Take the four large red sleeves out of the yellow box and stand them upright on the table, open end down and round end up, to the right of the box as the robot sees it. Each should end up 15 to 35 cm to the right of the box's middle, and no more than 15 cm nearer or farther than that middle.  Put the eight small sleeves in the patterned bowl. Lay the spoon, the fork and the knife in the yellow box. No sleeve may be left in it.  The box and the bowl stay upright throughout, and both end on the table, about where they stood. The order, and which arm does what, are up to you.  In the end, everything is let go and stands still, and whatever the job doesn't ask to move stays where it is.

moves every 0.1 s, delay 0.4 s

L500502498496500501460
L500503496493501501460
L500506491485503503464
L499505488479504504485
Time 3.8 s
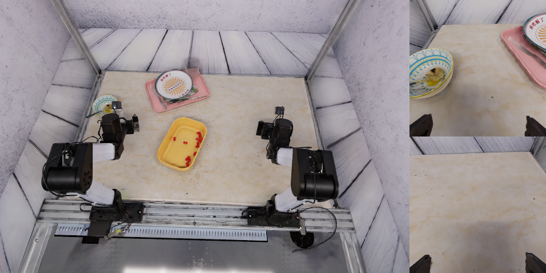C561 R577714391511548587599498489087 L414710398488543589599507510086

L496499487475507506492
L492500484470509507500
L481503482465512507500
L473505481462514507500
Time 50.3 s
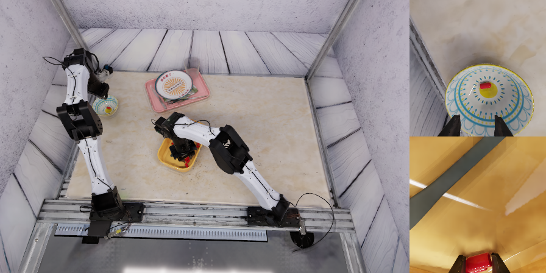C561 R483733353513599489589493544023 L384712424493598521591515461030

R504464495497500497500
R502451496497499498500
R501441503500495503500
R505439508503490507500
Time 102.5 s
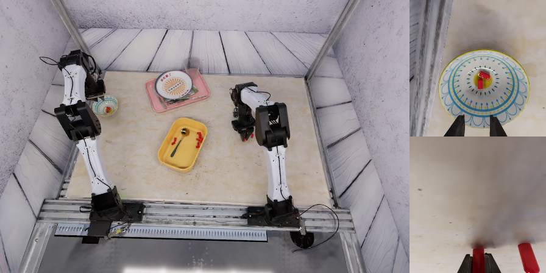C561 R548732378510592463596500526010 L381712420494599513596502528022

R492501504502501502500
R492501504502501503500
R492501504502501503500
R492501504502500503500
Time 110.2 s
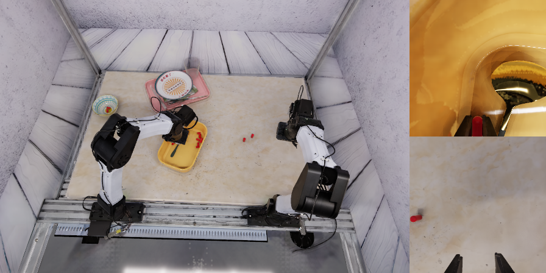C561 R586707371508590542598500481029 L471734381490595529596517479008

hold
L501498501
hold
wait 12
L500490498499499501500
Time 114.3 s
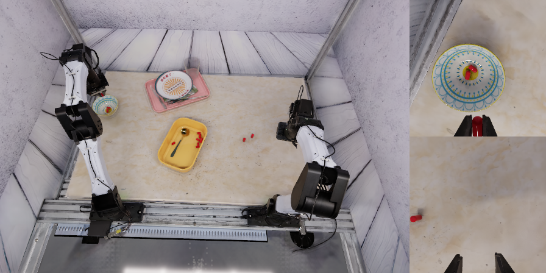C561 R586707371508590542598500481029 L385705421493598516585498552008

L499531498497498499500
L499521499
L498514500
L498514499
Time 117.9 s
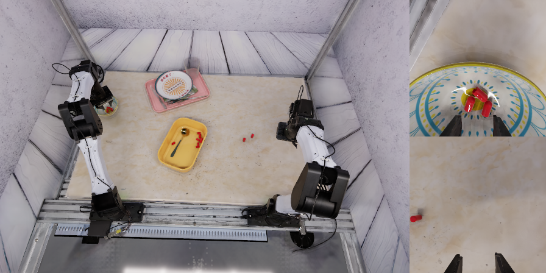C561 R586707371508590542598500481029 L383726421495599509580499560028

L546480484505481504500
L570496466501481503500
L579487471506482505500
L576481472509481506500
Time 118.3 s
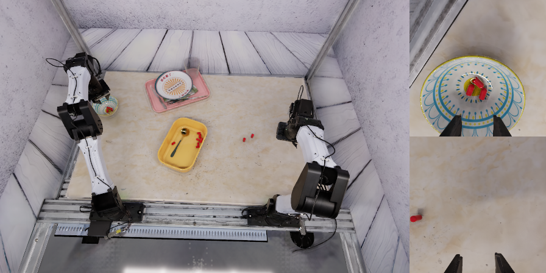C561 R586707371508590542598500481029 L382714422493599513577497564028

L570483468508478506500
L567487465507477506500
L567492462506477506500
L567493460505478506500
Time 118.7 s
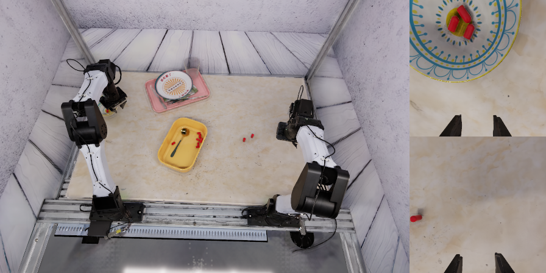C561 R586707371508590542598500481029 L405716408491599504569503573028

L568492460505478506500
L565492460505480506500
L560493457504480506500
L550493459503483506500
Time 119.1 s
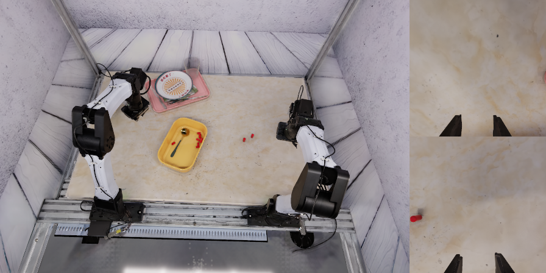C561 R586707371508590542598500481029 L427714397486599505558504581028

L543493464503485506500
L536494473503487505500
L532496479503488505500
L521506484501492506500
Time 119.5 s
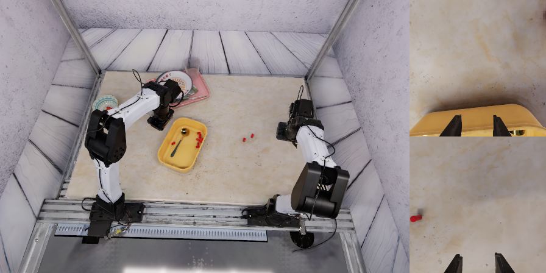C561 R586707371508590542598500481029 L456713383481598507547503588028

L513512486500495506500
L501510491499497506500
L496505494500497505500
L493502497500498504500
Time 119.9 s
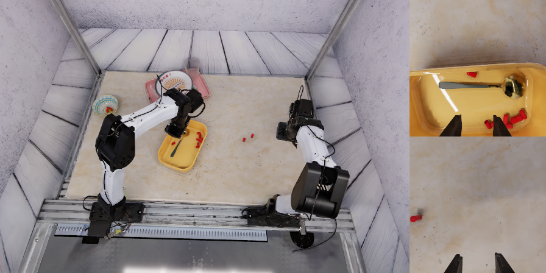C561 R586707371508590542598500481029 L471711375481598509540499592028

L493500497500499504500
L493500497500499504500
L493501497500499504500
L494501497500499504500
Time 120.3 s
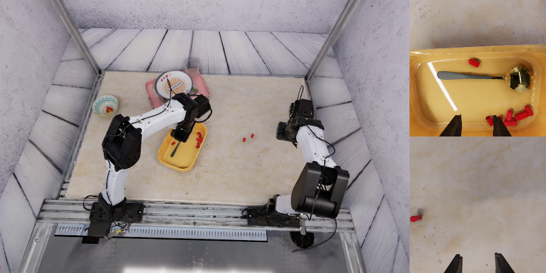C561 R586707371508590542598500481029 L475714372479597508538501592028

L495501497499500503500
L496501497
L497501497
L499502498
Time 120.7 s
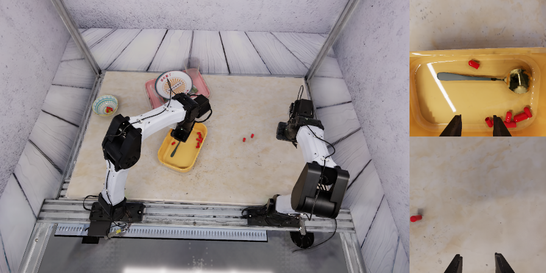C561 R586707371508590542598500481029 L475714372478597509537500593028

L499502498
L499502499
L500502499
hold
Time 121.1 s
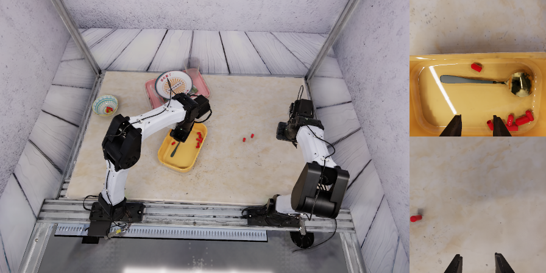C561 R586707371508590542598500481029 L473714372476597508537501593028

hold
hold
L496505503501502500500
L492510507501503499500
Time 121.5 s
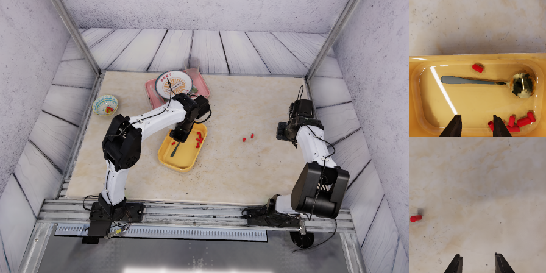C561 R586707371508590542598500481029 L473714372475597508537502593028

L486516512503505498500
L483517520505505496500
L486516520506504495500
L493511519507502495500
L502509516508502494500
L506510514508501495500
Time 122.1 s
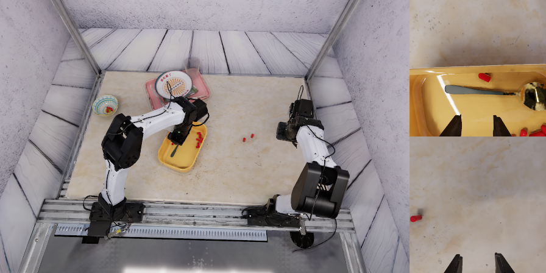C561 R586707371508590542598500481029 L469720371472596505538506592028

L506513512507501495500
L505515511506501496500
L503515508504501497500
L501513506502501499500
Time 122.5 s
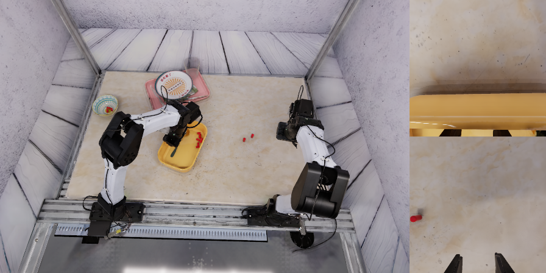C561 R586707371508590542598500481029 L464728372473596505540506592028

L502509506
L502507506
L502507506
L502507506
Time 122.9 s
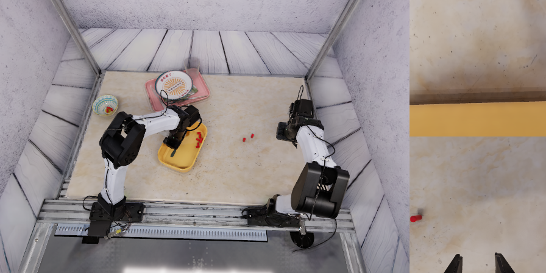C561 R586707371508590542598500481029 L464732373474596507540504592028

L502507506
L502507506
L501507506
L502507506
L502507506
L502507505
L502507505
L502507505
L501507505
L501507505
L501507504
L501507503
L499503501
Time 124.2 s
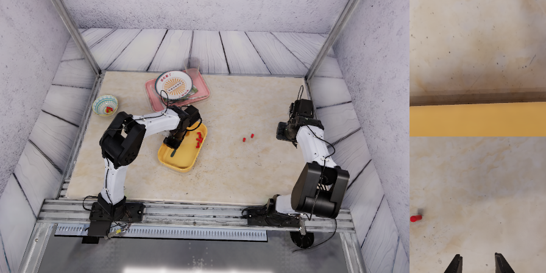C561 R586707371508590542598500481029 L464732373474596508540503591028

hold
hold
hold
L501492501
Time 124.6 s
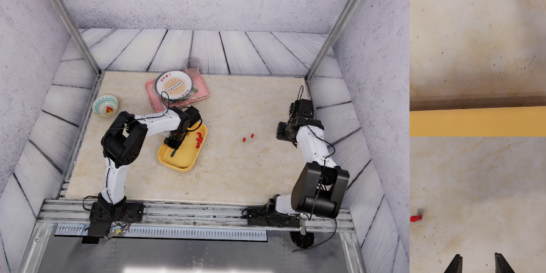C561 R586707371508590542598500481029 L465734374474596509541502591028

L501484501
L501485501
L501485501
L502485502
L502485502
L502485503
L502487502
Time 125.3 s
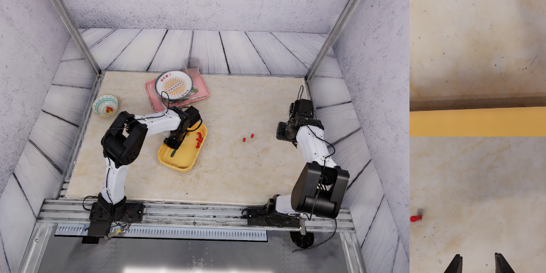C561 R586707371508590542598500481029 L464734374474596508541503591028

L502489501
L502491500
L502492501
L503495502
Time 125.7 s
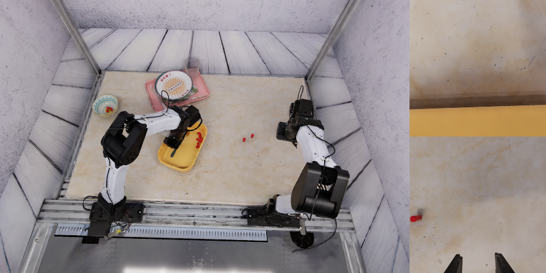C561 R586707371508590542598500481029 L464733374474596508541504591028

L502498501
hold
hold
hold
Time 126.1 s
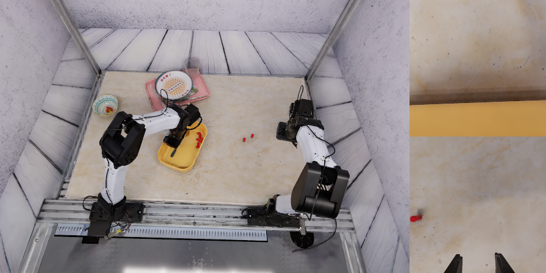C561 R586707371508590542598500481029 L464731374474596509541503591028

L501504501500500499510
L501506501501500499510
L501508502501500499506
L500511503
L499513501
L497515499499500501500
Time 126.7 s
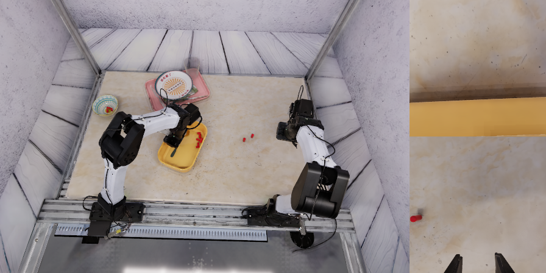C561 R586707371508590542598500481029 L465730374475596509541502591035

L497514498
L497513498
L497513498
L497513497
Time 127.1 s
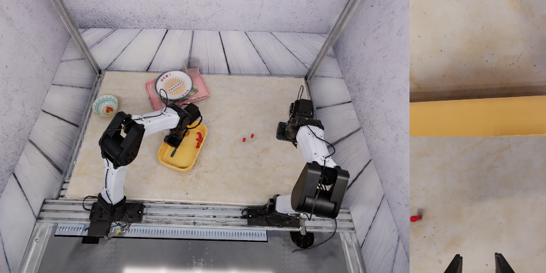C561 R586707371508590542598500481029 L466731375476597510541500591037

L497513497
L496513497
L497511498
L497509499
L498507499
L499503499
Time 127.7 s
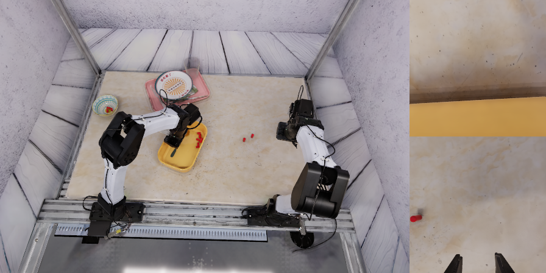C561 R586707371508590542598500481029 L466731375477597511541500591037

hold
hold
hold
L500500500500500500495
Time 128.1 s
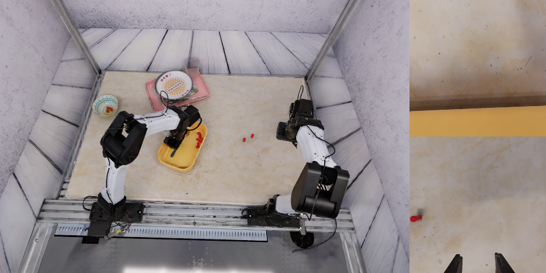C561 R586707371508590542598500481029 L465734374475597509541502591037

L500500500500500500495
L500500500500500500492
L500500500500500500492
L500500500500500500492
L500500500500500500492
L500500500500500500492
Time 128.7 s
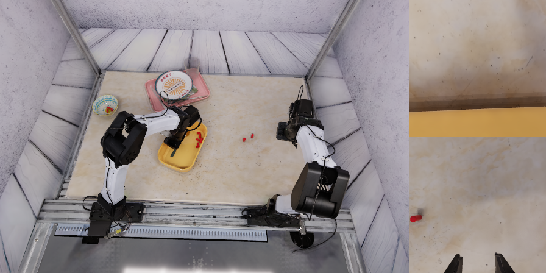C561 R586707371508590542598500481029 L465734374475597509541502591032

L500500500500500500492
L500500500500500500492
L500500500500500500492
L500500500500500500495
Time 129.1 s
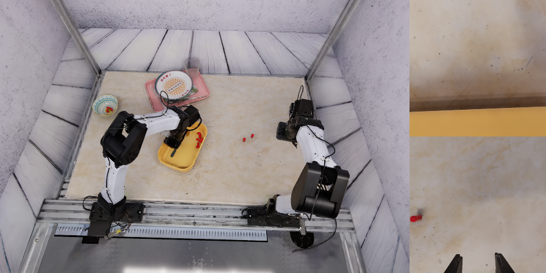C561 R586707371508590542598500481029 L465734374475597509541502591020

L500500500500500500495
L500500500500500500506
hold
hold
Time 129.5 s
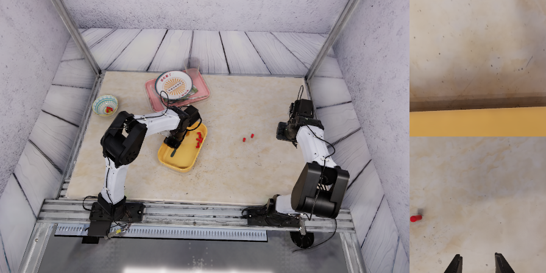C561 R586707371508590542598500481029 L465734374475597509541502591017

hold
L499491497499500501500
L498482494498500502500
L496466489496500503500
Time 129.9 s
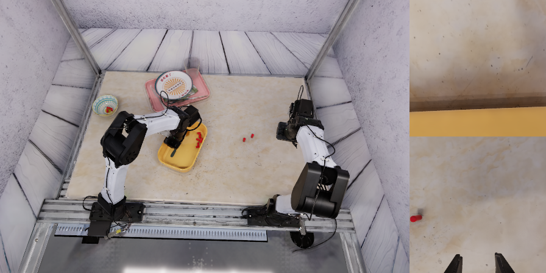C561 R586707371508590542598500481029 L465734374475597509541502591017

L496450487495500504500
L497434494498502501500
L497422499500503499500
L477431516504503495500
L458445529505503492500
L434467536504500492500
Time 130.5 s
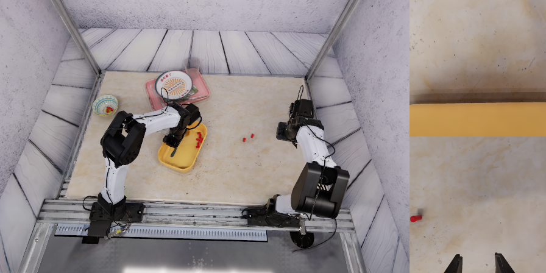C561 R586707371508590542598500481029 L463730373472596505540507591017

L427480539503500493500
L430487537503502493500
L434489536503503492500
L436489537504502492500
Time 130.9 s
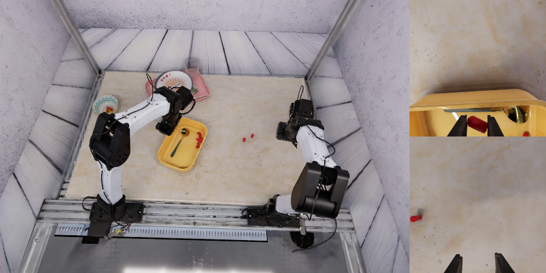C561 R586707371508590542598500481029 L456711380477597508540502591017

L436488541504501492500
L437492543503501492500
L437495540501501492500
L442496532500500492500
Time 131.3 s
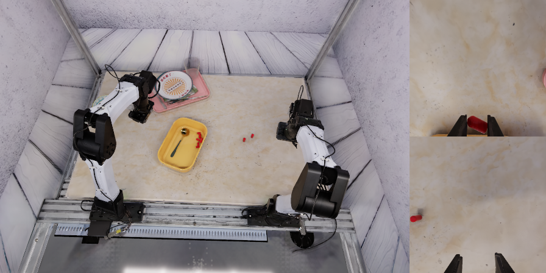C561 R586707371508590542598500481029 L430710392482598506534501594017

L447495527499500493500
L454495528502500494500
L458497531504500495500
L466511529506500497500
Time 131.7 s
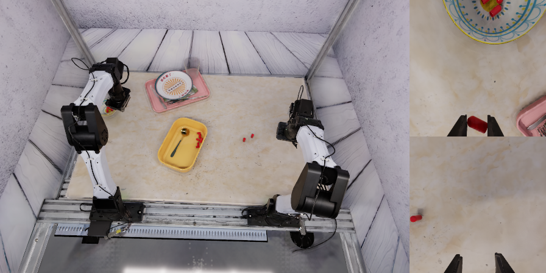C561 R586707371508590542598500481029 L406709406489599508528496596017

L472523529507500499500
L486533518505500499500
L494535517505501500500
L501531508503501499500
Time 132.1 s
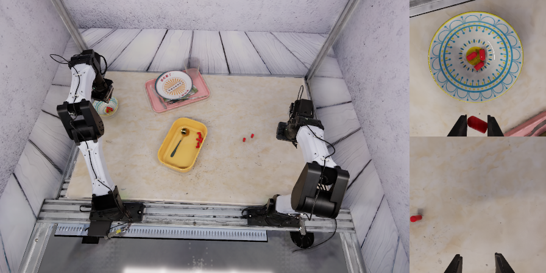C561 R586707371508590542598500481029 L388710418493599511524491597017

L502525503501501499500
L502513505
L501503507503500500500
L500498508504500500500
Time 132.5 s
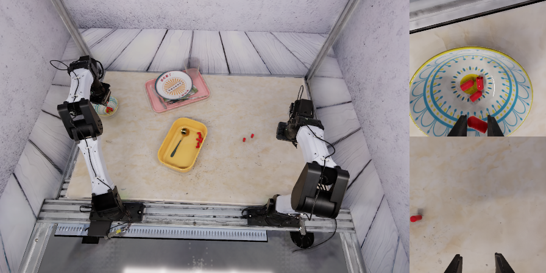C561 R586707371508590542598500481029 L383720420495599510523491597017

L501498507503500500500
L501499506
L501499505
L501499505
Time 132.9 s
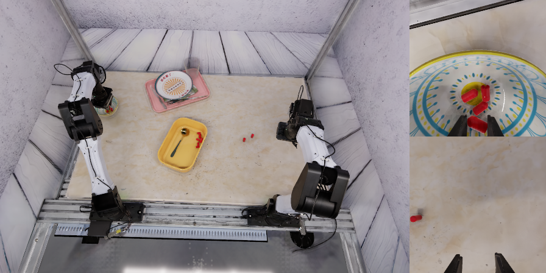C561 R586707371508590542598500481029 L383727419496600508523493597017

L501499504
L501499502
hold
hold
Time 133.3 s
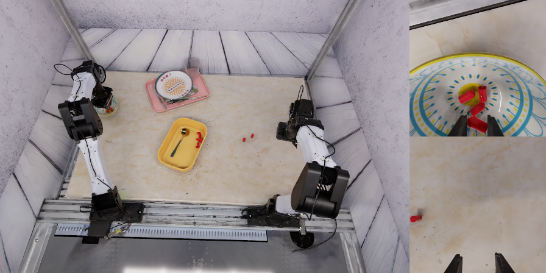C561 R586707371508590542598500481029 L383727420495599509523492597017

hold
hold
L500499500500500500514
L500499500500500500507
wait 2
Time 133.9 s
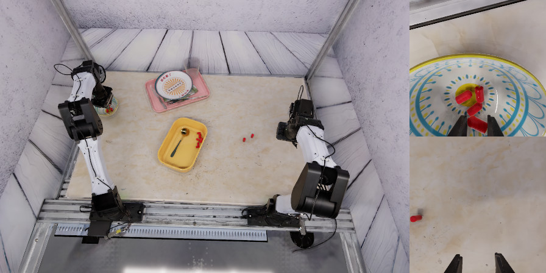C561 R586707371508590542598500481029 L383727421496599511523491597017

hold
hold
hold
L502491496499501500500
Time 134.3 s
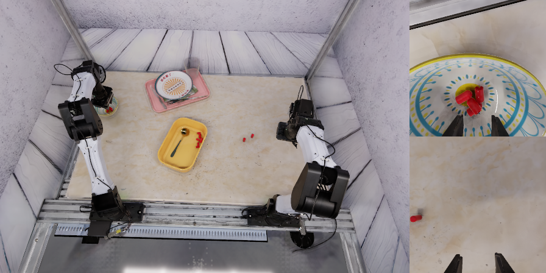C561 R586707371508590542598500481029 L383727421496599511523491597025

L503482493497502499500
L504465494498510499500
L504451497499518498500
L527460494502529499500
L551475487503537499500
L574493470499540498500
L587485475505542497500
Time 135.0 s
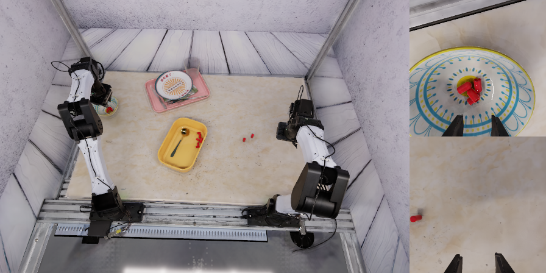C561 R586707371508590542598500481029 L384719422496599512527489596025

L588477478511542497500
L584477477512540496500
L580482476512539496500
L580486476512538496500
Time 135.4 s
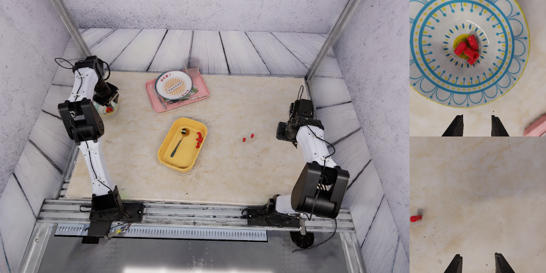C561 R586707371508590542598500481029 L398717414503600507555493583025

L581488475512538495500
L583487474512538495500
L583486475514538494500
L583486474514537494500
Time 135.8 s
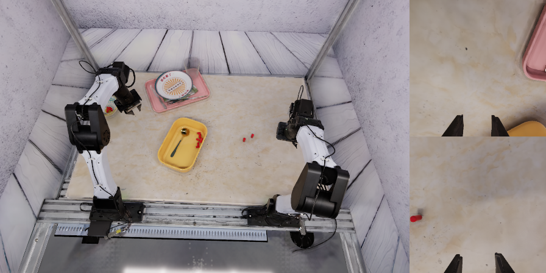C561 R586707371508590542598500481029 L424714405510599508581487558025

L579487474514535494500
L575487475514534494500
L565487478513529494500
L557487481512526494500
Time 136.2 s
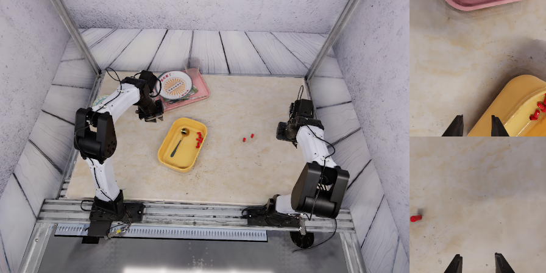C561 R586707371508590542598500481029 L455714392518598508597481516025

L550487485512523493500
L546488487511521493500
L533494490509517495500
L523501491507514496500
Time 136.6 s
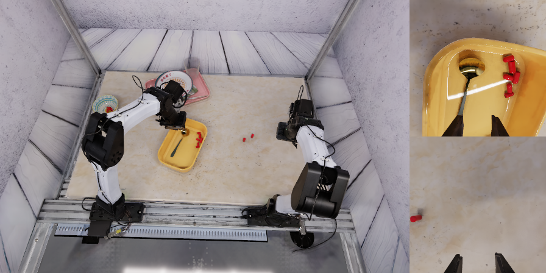C561 R586707371508590542598500481029 L480714382525596508595477480025

L513501496505509497500
L507501498503506497500
L504498501503503497500
L503498501502503498500
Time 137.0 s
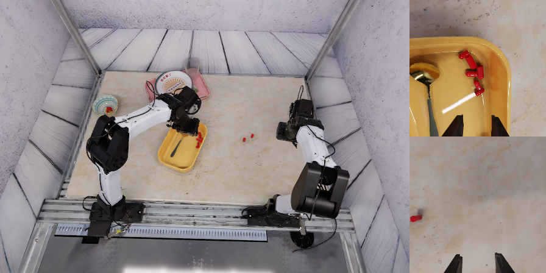C561 R586707371508590542598500481029 L492713376530595509589476461025

L502498500502502498500
L502498500502502498500
L502498500
L502497500
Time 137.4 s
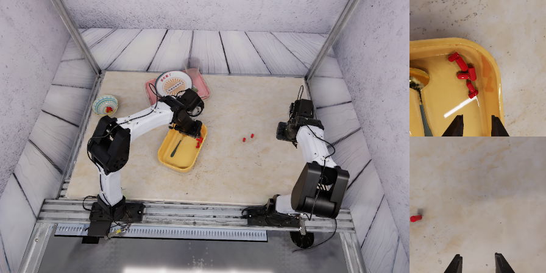C561 R586707371508590542598500481029 L495713375532594509586476455025

L501495501
L501495500
L500496500
L500496500
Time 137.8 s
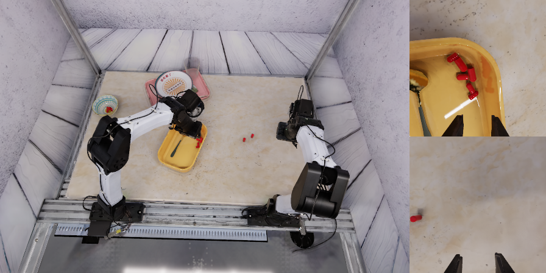C561 R586707371508590542598500481029 L496714374532594509585475454025

L500496500
L500496500
L500498500
hold
hold
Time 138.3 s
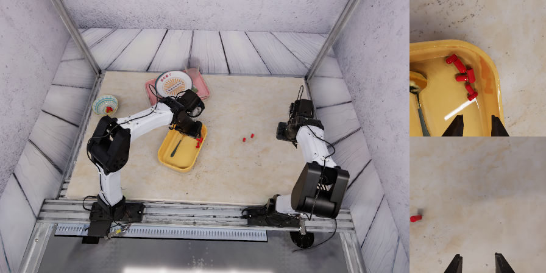C561 R586707371508590542598500481029 L496714375533594510585475453025

hold
L503510502
L506519504501500499500
L508531505502500498500
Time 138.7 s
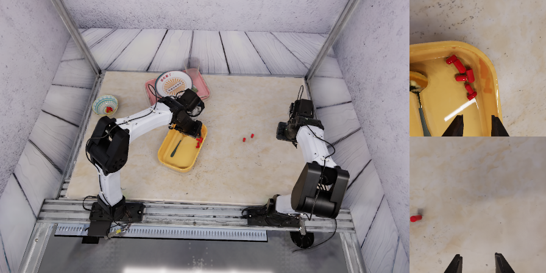C561 R586707371508590542598500481029 L496713375534594511585475453025

L508541506
L504544503499500500500
L501545500497500502500
L500534498497500502500
L501522499
L502514501
